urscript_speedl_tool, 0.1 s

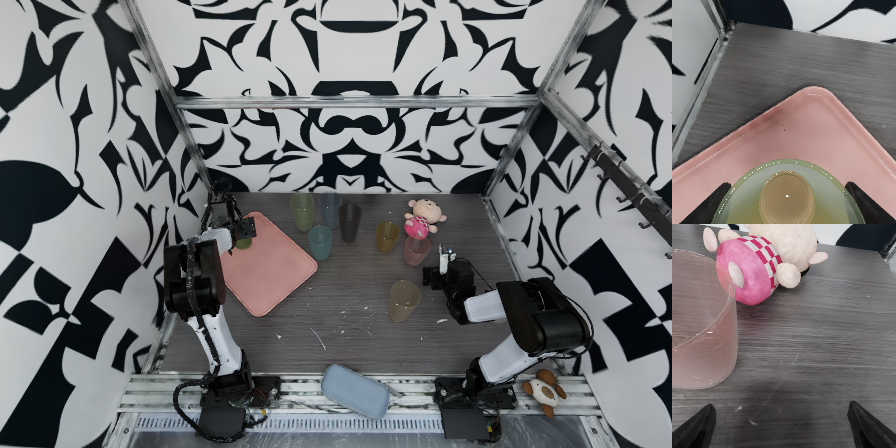R 351 846 509, 7 52 85, 99 -16 1, 90. L -339 808 642, -13 71 69, 98 0 19, 81. Camera 896, 0 78 63, 100 0 0

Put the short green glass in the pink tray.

speedl(in_tool([0.000, 0.000, 0.000, 0.00, 0.00, 0.00]), a=5) # right
rq_move(0) # right
speedl(in_tool([0.000, 0.000, 0.000, 0.02, 0.03, -0.01]), a=5) # left
rq_move(0) # left
